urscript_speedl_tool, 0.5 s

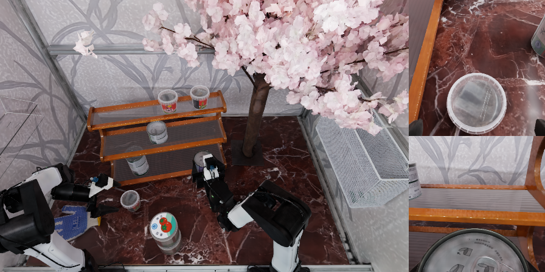R -5 734 479, -28 0 96, 96 0 28, 75. L -327 791 362, 83 55 14, 17 0 -99, 93. Camera 887, 0 77 63, 100 0 0

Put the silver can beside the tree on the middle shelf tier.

speedl(in_tool([0.153, -0.005, 0.036, -0.07, 0.00, 0.00]), a=5) # right
rq_move(65) # right
speedl(in_tool([0.000, 0.000, 0.000, 0.00, 0.00, 0.00]), a=5) # left
rq_move(1) # left
